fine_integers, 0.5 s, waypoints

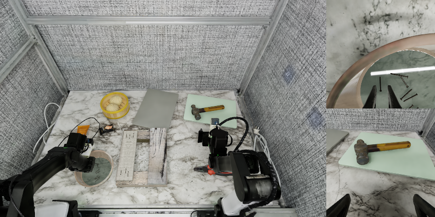R 386 -307 74, 90 -7 -42, -6 -100 5, 92. L 222 291 20, 22 -2 -98, -11 -99 0, 13. Camera -131 -64 872, 64 0 -77, 0 -100 0
38561,-30701,7416,25904,-404,16488,9200,22152,29068,2003,31068,-1681,3475,1341

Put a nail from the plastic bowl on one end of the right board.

38562,-30707,7426,25897,-411,16489,9200,22211,29163,1138,31237,-1560,2657,1308
